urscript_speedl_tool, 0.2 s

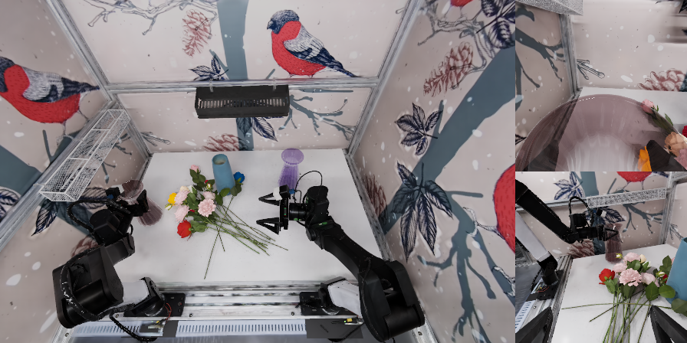R 0 630 356, -99 5 10, 10 13 99, 93. L -504 685 468, -8 9 99, 100 -1 8, 81. Camera 871, -2 77 64, 100 2 0

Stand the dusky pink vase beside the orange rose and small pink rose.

speedl(in_tool([0.000, 0.000, 0.000, 0.00, 0.00, 0.00]), a=5) # right
rq_move(0) # right
speedl(in_tool([-0.070, -0.003, -0.003, -0.01, -0.21, -0.13]), a=5) # left
rq_move(90) # left
